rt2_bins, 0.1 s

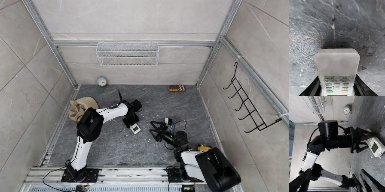R 232 -113 166, 56 83 1, -3 3 -100, 93. L 324 23 19, 2 -4 -100, 61 -79 5, 53. Camera -127 -60 893, 64 -1 -77, 0 -100 1

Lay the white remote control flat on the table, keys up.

0 128 128 128 128 128 128 5 129 128 129 127 127 128 142
